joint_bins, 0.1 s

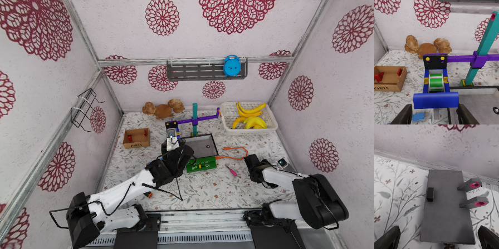R joints 12 78 23 -26 59 77, 208 -408 59, 28 -82 -50, -94 -33 2, 90. L joints -54 68 53 -21 -56 -31, 291 133 270, 94 11 -31, 11 -99 0, 54. Camera -121 67 881, 64 -1 -77, -3 -100 -2

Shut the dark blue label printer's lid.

128 127 128 128 127 127 254 125 128 113 154 122 138 149
